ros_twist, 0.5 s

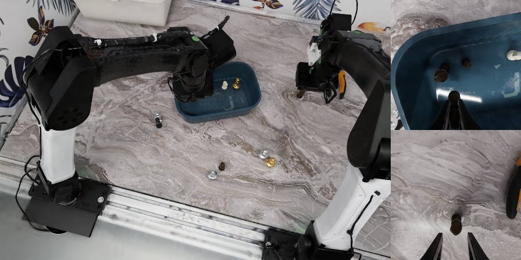R 443 -247 56, 23 3 -97, 13 -99 0, 31. L 337 60 64, 22 7 -97, 26 -97 -1, 12. Camera -49 -50 722, 39 11 -92, 25 -97 -1

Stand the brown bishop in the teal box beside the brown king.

right_twist: {linear: {x: 0.005, y: -0.001, z: -0.028}, angular: {x: 0.00, y: 0.00, z: 0.00}}
right_gripper: {position: 0.032}
left_twist: {linear: {x: 0.003, y: 0.000, z: -0.022}, angular: {x: 0.00, y: 0.00, z: 0.00}}
left_gripper: {position: 0.000}
